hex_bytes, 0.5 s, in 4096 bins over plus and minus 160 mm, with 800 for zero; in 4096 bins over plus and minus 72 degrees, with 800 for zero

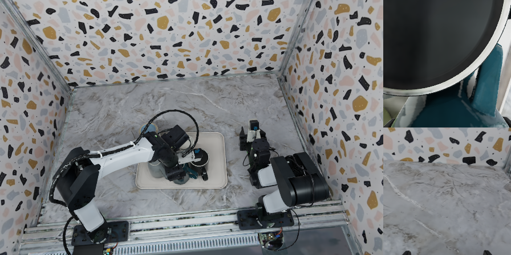R 220 831 527, 1 20 98, 100 -10 1, 56. L -70 870 370, 26 96 6, 23 -1 -97, 77. Camera 943, -2 84 54, 100 2 0

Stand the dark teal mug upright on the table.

90160B73796570397F6C492084F3B17D98157C79E3
